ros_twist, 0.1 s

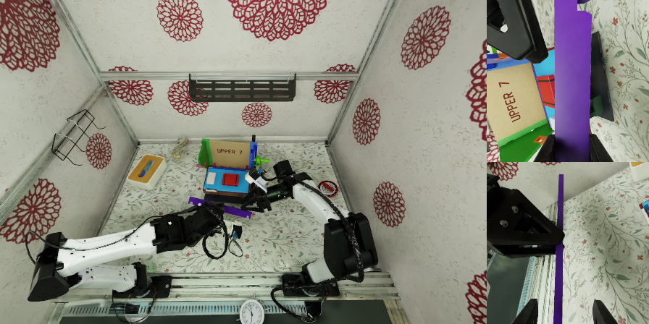R 231 -70 210, -17 93 -32, 85 -3 -52, 43. L 209 20 207, 73 -34 -59, -51 29 -81, 26. Camera -130 -64 879, 64 0 -77, -1 -100 0

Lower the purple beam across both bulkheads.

right_twist: {linear: {x: 0.000, y: 0.000, z: 0.000}, angular: {x: -0.01, y: -0.01, z: 0.03}}
right_gripper: {position: 0.042}
left_twist: {linear: {x: 0.000, y: 0.000, z: 0.000}, angular: {x: 0.00, y: 0.00, z: 0.00}}
left_gripper: {position: 0.000}
